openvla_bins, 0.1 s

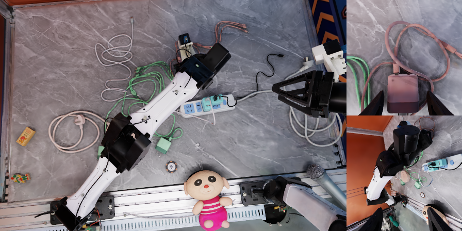R 238 -49 484, -78 -15 60, 57 23 79, 60. L 47 -172 783, -17 -38 91, 95 -31 4, 59. Camera 768, 0 -18 -98

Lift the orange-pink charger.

128 128 128 128 128 128 163 128 128 128 128 128 128 150
